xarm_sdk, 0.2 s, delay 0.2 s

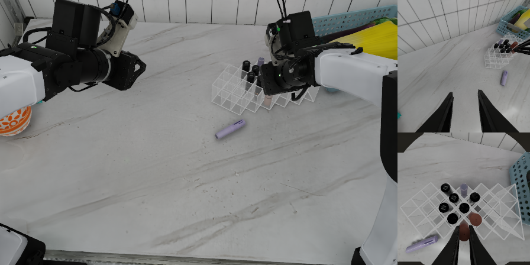R 450 -158 88, 56 16 -81, 27 -96 0, 19. L 385 150 192, 68 -33 -65, -43 -90 1, 42. Camera -149 -21 728, 57 4 -82, 6 -100 -1
right.set_servo_cartesian([450.2, -157.8, 88.3, -179.9, -35.9, 15.8])
right.set_gripper_position(163)
left.set_servo_cartesian([384.9, 150.5, 191.9, 179.3, -49.5, -25.1])
left.set_gripper_position(370)

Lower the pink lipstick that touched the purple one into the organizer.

right.set_servo_cartesian([450.8, -157.8, 88.4, -179.9, -36.1, 15.8])
right.set_gripper_position(119)
left.set_servo_cartesian([384.7, 150.3, 191.9, 179.2, -49.5, -24.9])
left.set_gripper_position(375)
